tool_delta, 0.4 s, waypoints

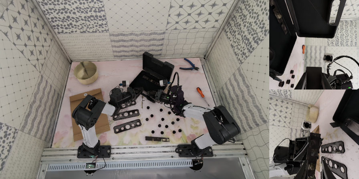R 76 827 455, -87 25 43, 33 94 11, 25. L 22 837 490, 86 7 50, 6 -100 3, 24. Camera 977, -2 86 51, 100 2 0

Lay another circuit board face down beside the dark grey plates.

R540539510462471444501 L448462462533481549489
